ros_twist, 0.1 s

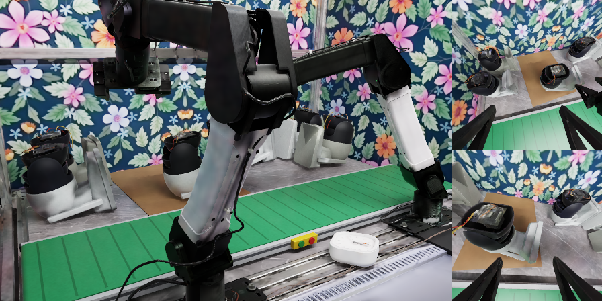R 364 45 188, 83 -8 -56, 3 -98 18, 78. L 335 294 313, 78 -23 -58, -27 -96 0, 96. Camera -436 544 411, 81 -51 -27, -53 -85 1

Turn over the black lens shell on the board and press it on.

right_twist: {linear: {x: 0.098, y: -0.003, z: 0.041}, angular: {x: 0.05, y: 0.10, z: 0.84}}
right_gripper: {position: 0.096}
left_twist: {linear: {x: 0.000, y: 0.000, z: 0.000}, angular: {x: 0.00, y: 0.00, z: 0.00}}
left_gripper: {position: 0.096}
